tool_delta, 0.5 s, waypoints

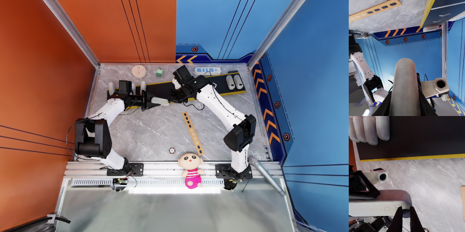R -18 675 357, -53 84 12, 85 52 8, 11. L -85 677 347, 98 18 5, -2 -15 99, 34. Camera 853, 0 93 36, 100 0 0

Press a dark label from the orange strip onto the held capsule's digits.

R499499502500500499489 L496501500501499501481
